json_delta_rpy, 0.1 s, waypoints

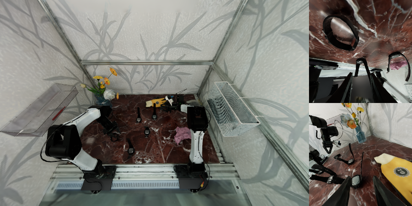R 480 -125 107, 11 98 -15, 92 -16 -35, 48. L 225 224 105, -29 -42 -86, 67 -73 12, 37. Camera -53 -58 800, 64 0 -77, 0 -100 0

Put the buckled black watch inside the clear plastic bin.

{"right": {"position": {"x": -2.2, "y": 0.1, "z": -0.2}, "rotation": {"roll": 0.1, "pitch": 0.4, "yaw": 0.5}}, "left": {"position": {"x": 0.0, "y": 9.1, "z": -7.5}, "rotation": {"roll": 2.4, "pitch": -2.6, "yaw": -10.7}}}
